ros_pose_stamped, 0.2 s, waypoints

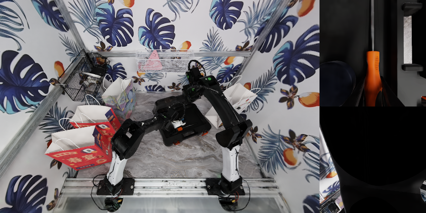R 477 -106 245, 48 17 -86, -80 -31 -51, 36. L 335 -46 28, 14 -43 -89, -93 -36 2, 32. Camera -55 58 798, 63 0 -78, 0 -100 0
right_pose: {position: {x: 0.4770, y: -0.1055, z: 0.2454}, orientation: {x: -0.795, y: 0.546, z: -0.154, w: 0.215}}
right_gripper: {position: 0.0363}
left_pose: {position: {x: 0.3354, y: -0.0458, z: 0.0278}, orientation: {x: 0.804, y: -0.547, z: 0.184, w: 0.140}}
left_gripper: {position: 0.0320}

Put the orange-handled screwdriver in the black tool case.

right_pose: {position: {x: 0.4882, y: -0.1026, z: 0.2589}, orientation: {x: -0.785, y: 0.541, z: -0.173, w: 0.247}}
right_gripper: {position: 0.0000}
left_pose: {position: {x: 0.3400, y: -0.0487, z: 0.0267}, orientation: {x: 0.803, y: -0.547, z: 0.191, w: 0.137}}
left_gripper: {position: 0.0000}
